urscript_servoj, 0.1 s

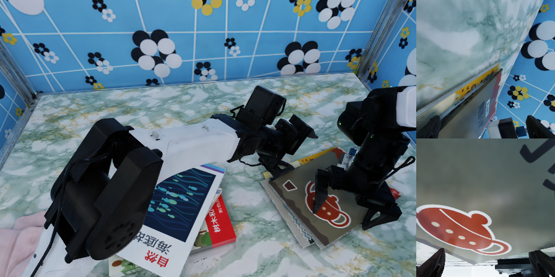R joints 1 99 59 -68 -13 21, 217 -265 48, -30 21 -93, -40 -91 -8, 93. L joints -48 145 114 -7 27 -84, 376 -231 58, 12 -81 -57, 33 -51 80, 93. Camera 21 3 542, 65 -2 -76, -7 -100 -3
servoj([0.0191, 1.7348, 1.0361, -1.1860, -0.2190, 0.3703]) # right
rq_move(0) # right
servoj([-0.8351, 2.5253, 1.9882, -0.1301, 0.4662, -1.4732]) # left
rq_move(1) # left

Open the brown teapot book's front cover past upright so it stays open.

servoj([0.0278, 1.6516, 1.0865, -1.1594, -0.2676, 0.3501]) # right
servoj([-0.8449, 2.5291, 1.9786, -0.1590, 0.4784, -1.4740]) # left
